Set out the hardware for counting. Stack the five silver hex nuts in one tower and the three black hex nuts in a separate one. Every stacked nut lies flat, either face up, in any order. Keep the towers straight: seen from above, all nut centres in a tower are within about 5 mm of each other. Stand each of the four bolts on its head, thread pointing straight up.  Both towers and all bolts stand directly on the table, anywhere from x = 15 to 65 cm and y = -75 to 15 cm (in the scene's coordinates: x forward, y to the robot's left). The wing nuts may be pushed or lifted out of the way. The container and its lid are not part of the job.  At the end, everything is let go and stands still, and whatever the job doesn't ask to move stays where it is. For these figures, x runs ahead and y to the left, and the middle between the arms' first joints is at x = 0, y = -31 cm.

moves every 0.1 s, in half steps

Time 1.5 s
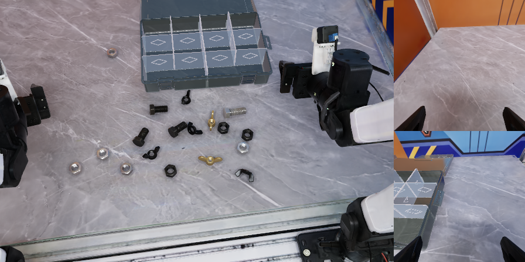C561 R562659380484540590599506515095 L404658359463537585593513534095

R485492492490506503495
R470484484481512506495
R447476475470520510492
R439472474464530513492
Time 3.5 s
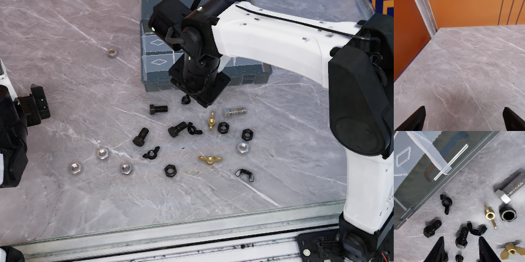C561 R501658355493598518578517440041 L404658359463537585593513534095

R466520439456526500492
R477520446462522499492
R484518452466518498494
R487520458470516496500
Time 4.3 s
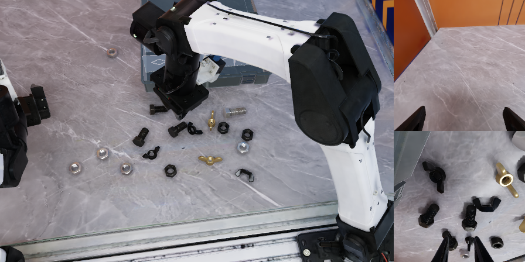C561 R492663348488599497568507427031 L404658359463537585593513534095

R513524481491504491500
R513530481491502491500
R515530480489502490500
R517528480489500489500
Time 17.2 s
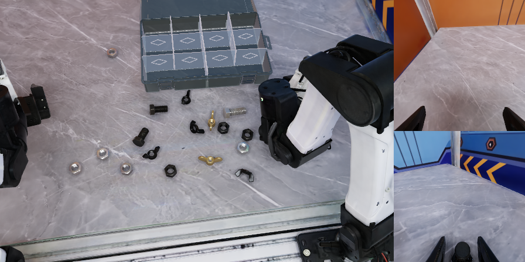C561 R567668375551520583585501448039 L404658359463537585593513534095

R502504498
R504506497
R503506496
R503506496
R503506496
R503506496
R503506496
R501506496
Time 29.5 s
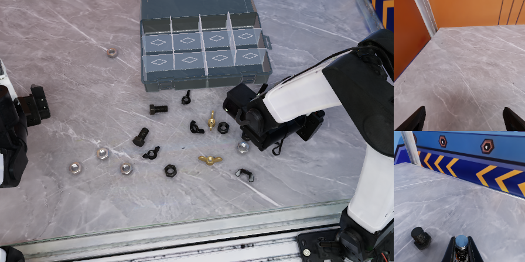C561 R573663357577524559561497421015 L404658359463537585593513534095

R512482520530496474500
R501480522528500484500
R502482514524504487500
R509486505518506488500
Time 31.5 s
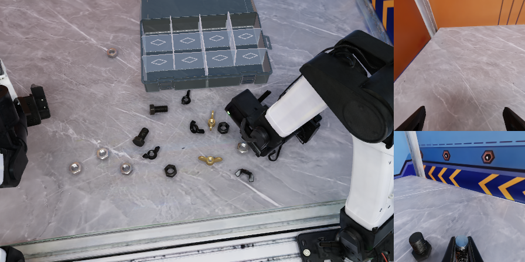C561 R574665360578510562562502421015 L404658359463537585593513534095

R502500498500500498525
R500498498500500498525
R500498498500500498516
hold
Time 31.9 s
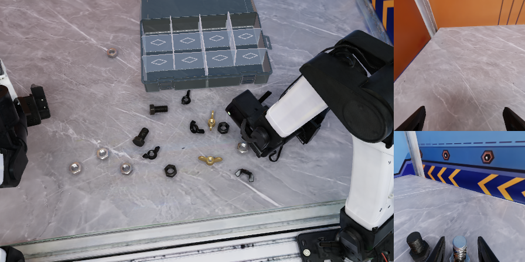C561 R574666360578510561562500421040 L404658359463537585593513534095

hold
hold
hold
hold
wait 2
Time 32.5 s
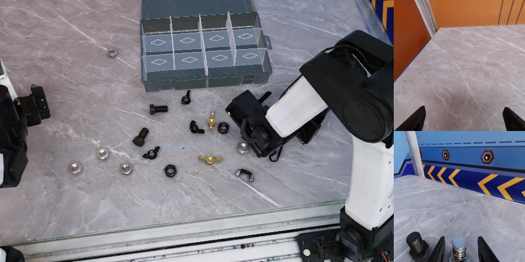C561 R574666360578510561562500421040 L404658359463537585593513534095

R498472500500498500500
R496446499498498502500
R481446493487492508500
R463458487474484517500
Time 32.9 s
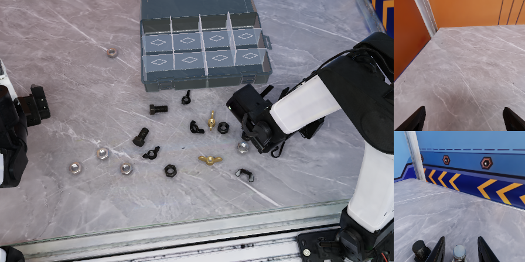C561 R574660360578510561562501421040 L404658359463537585593513534095

R448484479461478523500
R447504473452476526500
R447512471450476528500
R445514471450476528500
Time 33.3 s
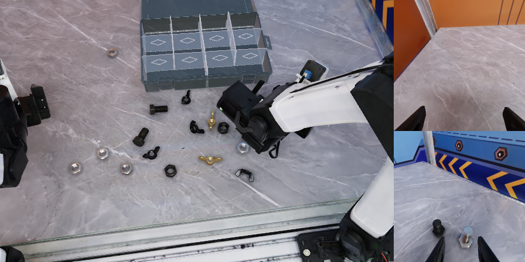C561 R565657357568530567572495430040 L404658359463537585593513534095

R441514470450476530500
R439514472450474530500
R437514470448474529500
R436514467448472529500
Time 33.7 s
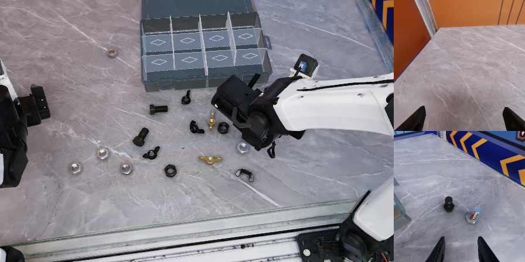C561 R557658353555552565579491440040 L404658359463537585593513534095

R432514469448472529500
R432512467449470532500
R430512466449470532500
R426510464451470534500
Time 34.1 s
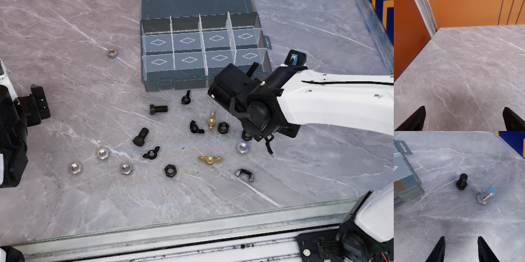C561 R549660350541571557587489451040 L404658359463537585593513534095

R424508464451468534500
R422508463451468534500
R422508463453468536500
R426508466455470534500
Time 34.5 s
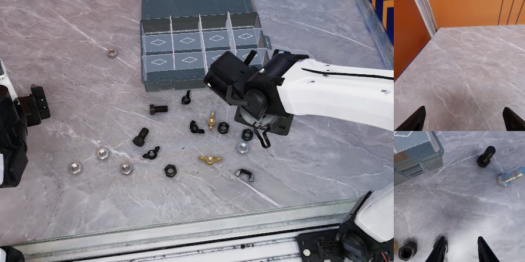C561 R540661346525586545593492465040 L404658359463537585593513534095

R439508470464476530500
R449512475468478526500
R455514478471480522500
R456512482475482521500
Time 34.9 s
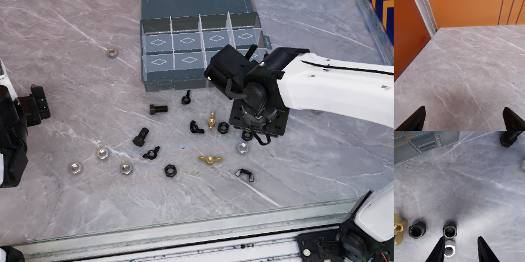C561 R535664343515593533596495473040 L404658359463537585593513534095

R461510489482484518500
R469510494488488517500
R472512496492492515500
R476514499494494513500
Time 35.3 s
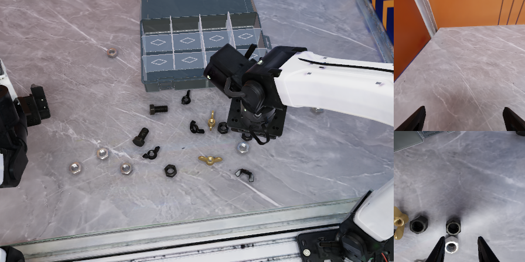C561 R534665342511595529597496476040 L404658359463537585593513534095

R478518499494494511500
R480516495494494511500
R482512496495494509500
R484508496497494510500
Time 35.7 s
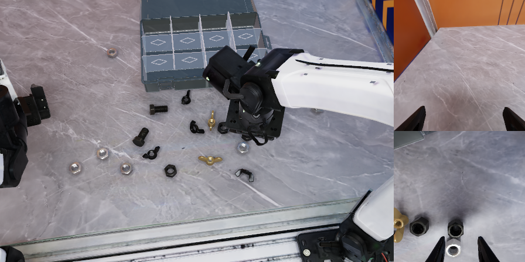C561 R533667342511595529597496476040 L404658359463537585593513534095

R484506496497494510500
R484506496497494510500
R485504494495494509500
R486502496497494508500
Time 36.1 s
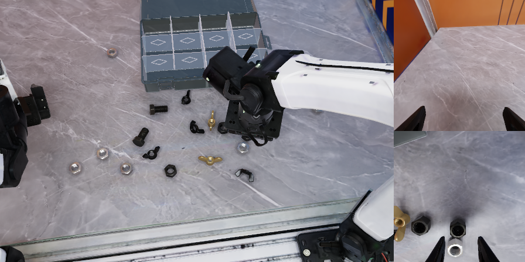C561 R532668342509596528597498477040 L404658359463537585593513534095

R490500497497496506500
R494500499
hold
hold
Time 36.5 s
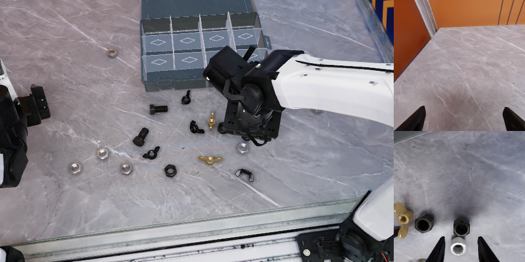C561 R531668341506596527598500479040 L404658359463537585593513534095

hold
hold
R502510500
R502518502
R502524502
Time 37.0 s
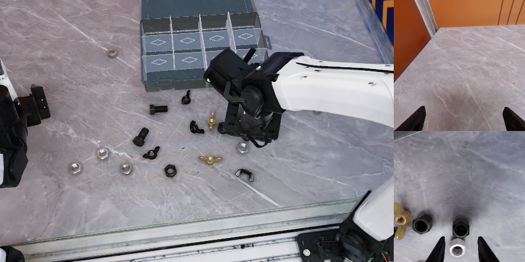C561 R531669341506596527598500479040 L404658359463537585593513534095

R499518504
R497520504
R497522504
R500524502
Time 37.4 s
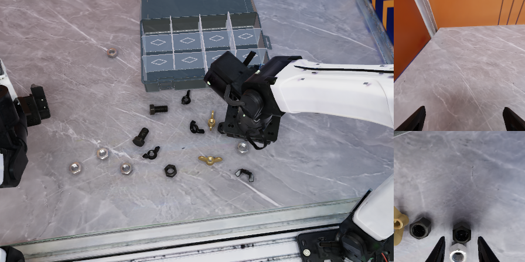C561 R531672341505596527598501479040 L404658359463537585593513534095

R500524502
R500524502
R499518504
R500512502
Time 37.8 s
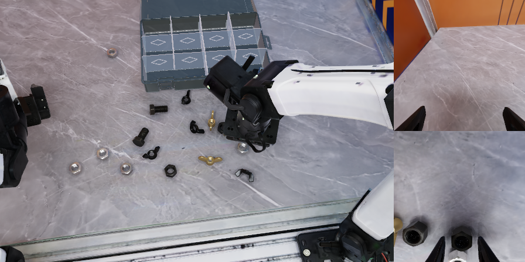C561 R531674342505596527598501479040 L404658359463537585593513534095

R500508502
R502506500
R502506500
R502506500
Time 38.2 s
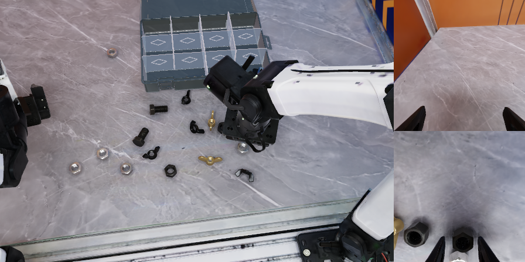C561 R531674342505596527598501479040 L404658359463537585593513534095

R502506500
R502504500
hold
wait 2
R500500500502502500495
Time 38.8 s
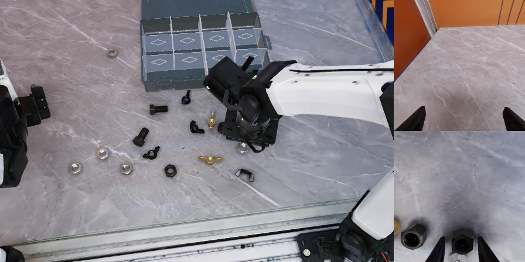C561 R531675342506596527598500479039 L404658359463537585593513534095

R500500500502502500495
R502500500502502500492
R500498500502500500492
R500498502502500500492
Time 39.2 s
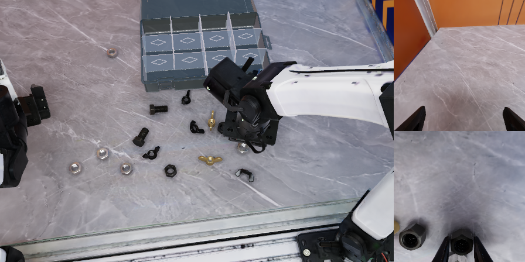C561 R531675342506596527598500479029 L404658359463537585593513534095

R500498502502500500492
R500498502502500500492
R500498500502500500492
R502498500500500500492
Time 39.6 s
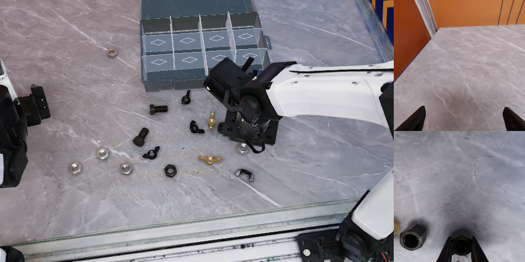C561 R531675342505596527598500479023 L404658359463537585593513534095

R502498500500502500495
R502498500500502500495
R500476500500496500506
R500454500500492500500
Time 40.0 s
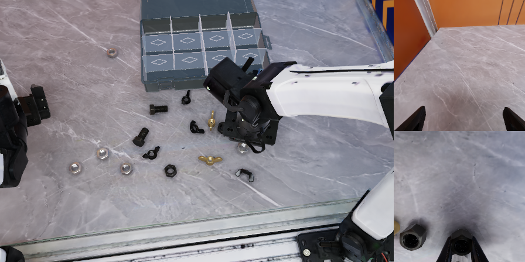C561 R531675342506596527598500479023 L404658359463537585593513534095

R496448501500478500500
R487448506502464502500
R481460510502452502500
R477468509500446502500
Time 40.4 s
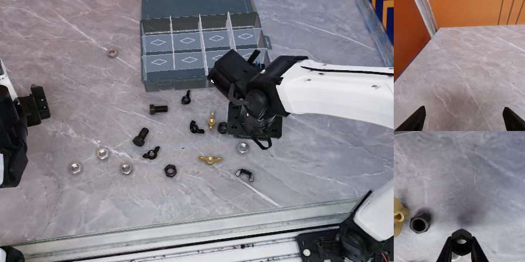C561 R532670342503596529600498494023 L404658359463537585593513534095

R469472508498442502500
R464472511497440504500
R458472513499438506500
R458474513499438506500
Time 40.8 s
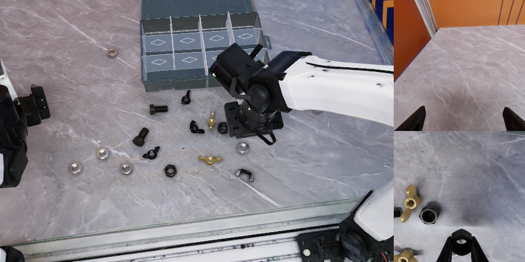C561 R530668343499596527599497516023 L404658359463537585593513534095

R456476512499438508500
R452478516501438508500
R451480518501438508500
R450484516501438508500
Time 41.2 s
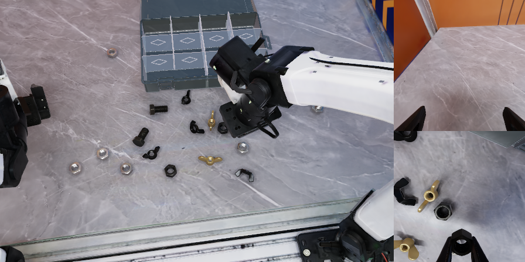C561 R526667344491596525589497546023 L404658359463537585593513534095

R452490516499438508500
R452494516499438508500
R454496514499440508500
R456496514499442508500
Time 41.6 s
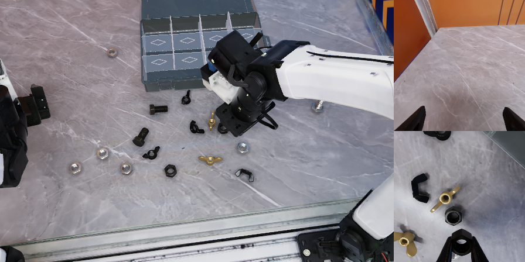C561 R523667345486597521576497565023 L404658359463537585593513534095

R462494511499458508500
R466498510501470510500
R471502508501480510500
R473508508499484510500
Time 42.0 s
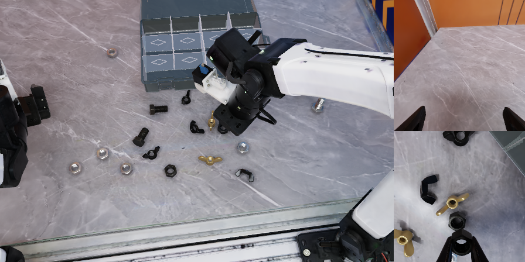C561 R521668346483597519564496577023 L404658359463537585593513534095

R477512505497488508500
R481510504497490508500
R482504502497492508500
R484502502497494508500
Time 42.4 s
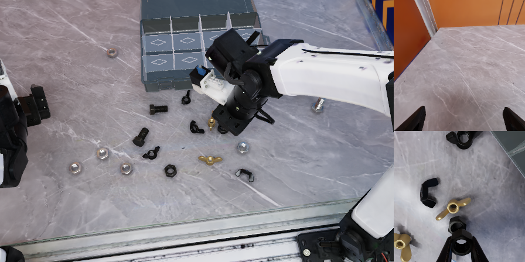C561 R520669347482597519562496578023 L404658359463537585593513534095

R486502500497496508500
R486502498497496508500
R486504498495496507500
R488504498495496505500
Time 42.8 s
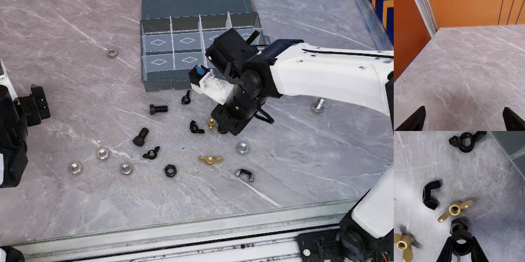C561 R519669347480596518561498579023 L404658359463537585593513534095

R492504499
R494498499
R496494501
R497494504
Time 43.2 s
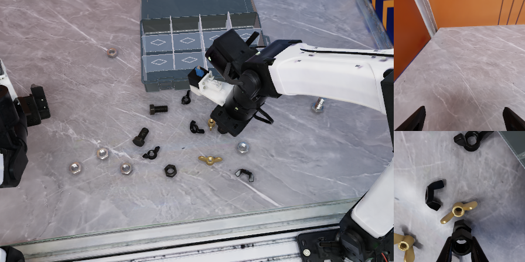C561 R518670346479596516560500580023 L404658359463537585593513534095

R497496504
R497496504
R497496504
R497496504
R497496504
R497496504
R500496502
hold
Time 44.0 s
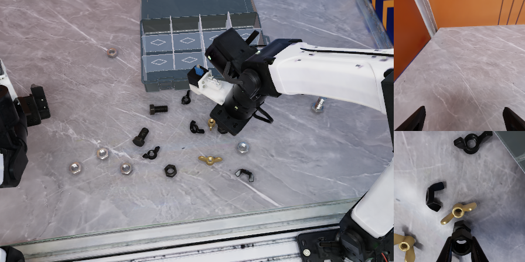C561 R518669347479596516560500580023 L404658359463537585593513534095

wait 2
R500504500
R500508500
R500512500
R502518500
R502518498
R505520495
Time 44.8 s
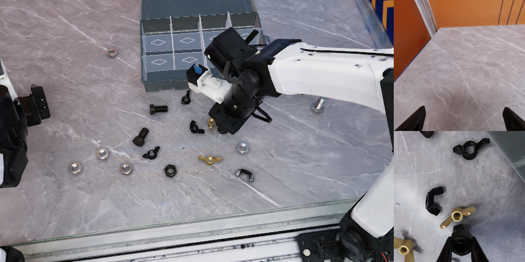C561 R517669348477596518560499580023 L404658359463537585593513534095

R507518493
R509518491
R509518491
R509518491
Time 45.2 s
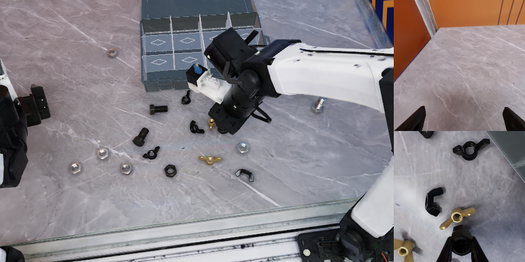C561 R517670348477596518560499580023 L404658359463537585593513534095

R509516491
R507512493
R503506496
hold
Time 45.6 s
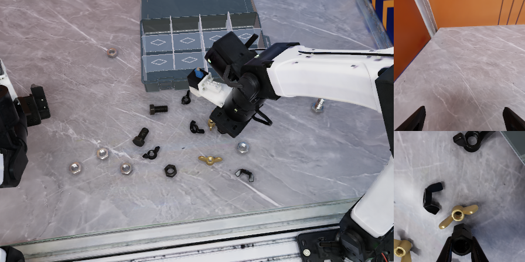C561 R518672347478596517560500580023 L404658359463537585593513534095

hold
hold
R500500500502500500517
R500500500502500500517
R500500500500500500512
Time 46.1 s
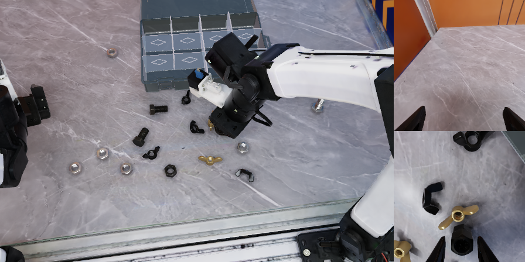C561 R518672347478596517560500580039 L404658359463537585593513534095

hold
hold
hold
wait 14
R498468498500498500500
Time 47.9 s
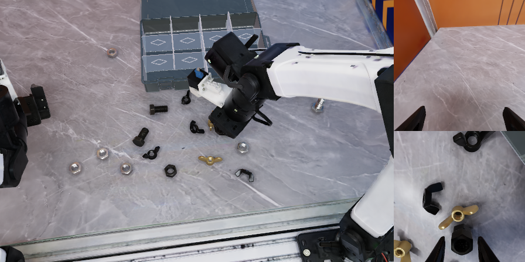C561 R518672347478596517560500580040 L404658359463537585593513534095

R499438496500496500500
R471420472502484502500
R449414445502472502500
R437444425500466500500
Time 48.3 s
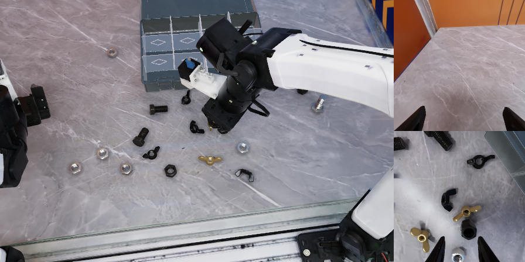C561 R512661344476596517554499584040 L404658359463537585593513534095

R436476421498466498500
R445500428498472498500
R464504453498482498500
R459512458500482500500
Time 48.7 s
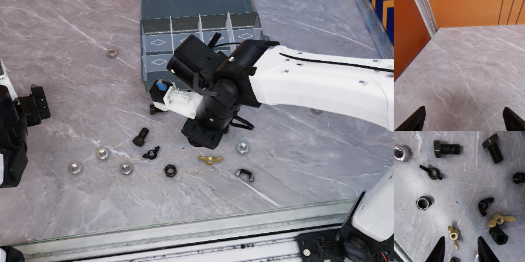C561 R503659333475596512540499591040 L404658359463537585593513534095

R455520460500484500500
R449524457500482500500
R449522461500482502500
R462510481501490504500
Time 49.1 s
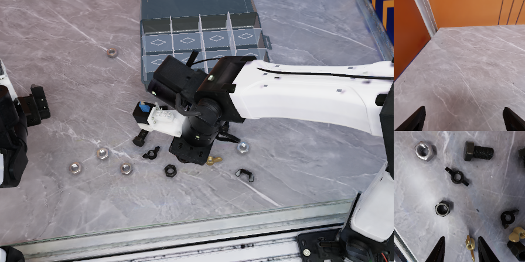C561 R498663327476597509532500595040 L404658359463537585593513534095

R469508488501494504500
R471510488501494504500
R472516486501492504500
R474516486501492504500
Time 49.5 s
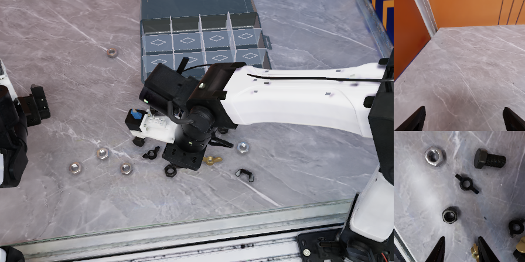C561 R494664325475596508528500596040 L404658359463537585593513534095

R477514489501494504500
R479514489502494502500
R481516487502494502500
R481516487500494502500
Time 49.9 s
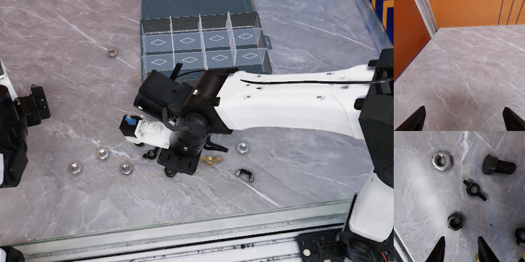C561 R492666323474596508525499597040 L404658359463537585593513534095

R485512492
R491510495
R492506497
R492506497
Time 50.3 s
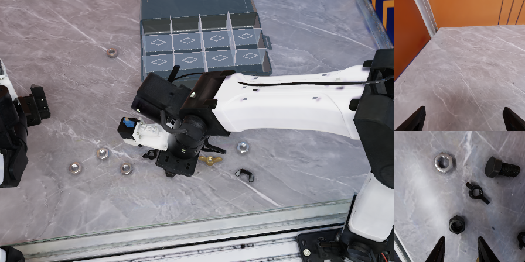C561 R491667323474596507524499597040 L404658359463537585593513534095

R493506495
R495506495
R495506495
R499506496
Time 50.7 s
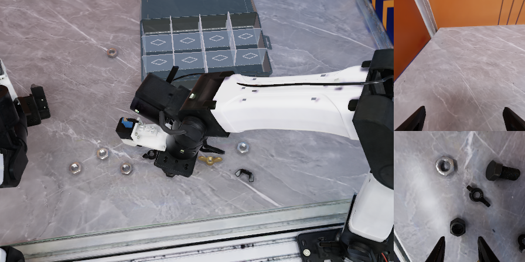C561 R490667322472596508524499597040 L404658359463537585593513534095

R501506496
R503504496
R504504497
R504504497
R504504499
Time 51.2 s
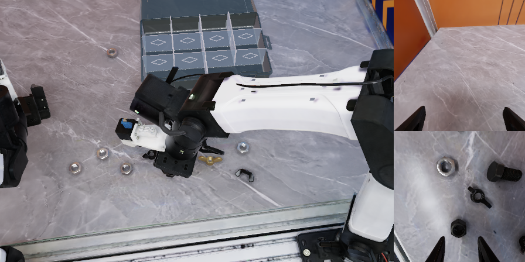C561 R489667322472596507524499597040 L404658359463537585593513534095

R504502499
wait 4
R500512498500496498500
R501522496
R499528494500494498500
R497522496
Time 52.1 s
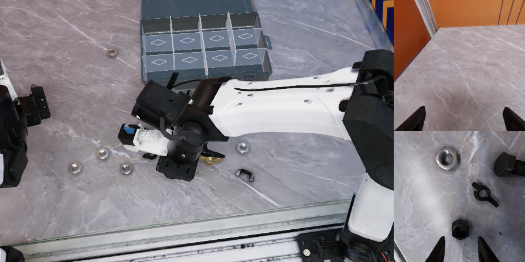C561 R491671321474596506523500597040 L404658359463537585593513534095

R494516499
R492512501
R494516501
R494518501
